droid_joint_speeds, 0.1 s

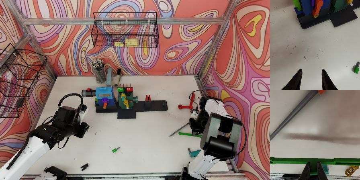R joints -21 99 66 -69 -1 -15, 235 -393 57, -18 9 -98, -13 -99 -6, 13. L joints -22 55 44 -42 -1 1, 246 208 145, 55 -21 -81, -38 -92 -1, 35. Camera -129 -56 880, 64 0 -77, -1 -100 0

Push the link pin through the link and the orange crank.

[0.64, -0.79, -0.34, 0.78, -0.40, 1.04, 1.00, -0.84, 0.20, -0.33, 0.40, 0.04, 0.09, 0.56]
